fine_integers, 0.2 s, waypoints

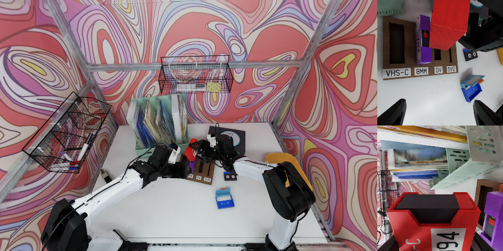R 406 4 161, 43 85 -31, -6 -32 -95, 66. L 292 57 158, 39 -55 -74, -29 -83 47, 80. Camera -89 3 843, 70 3 -71, 1 -100 -3
40561,378,16106,-18756,3551,-3814,6566,29193,5715,15778,24950,-2277,6279,8044

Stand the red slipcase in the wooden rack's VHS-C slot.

39702,520,14588,-18869,3775,-3105,2440,32303,5770,17770,24716,-3089,9606,8134
